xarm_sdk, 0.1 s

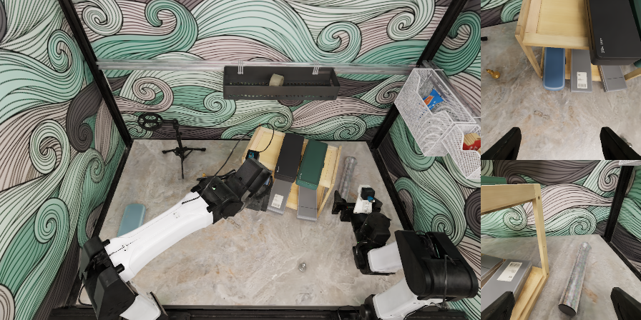R 371 -320 138, 99 -5 -11, -4 -100 2, 95. L 304 33 260, 63 -24 -74, -31 -95 5, 81. Camera -121 67 899, 64 -1 -76, 0 -100 1
right.set_servo_cartesian([370.6, -319.9, 137.5, 169.2, -83.7, 8.1])
right.set_gripper_position(846)
left.set_servo_cartesian([303.8, 32.5, 259.6, 176.5, -42.5, -15.5])
left.set_gripper_position(720)

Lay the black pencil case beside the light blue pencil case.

left.set_servo_cartesian([326.0, -25.9, 284.7, 179.8, -44.1, -16.9])
left.set_gripper_position(710)
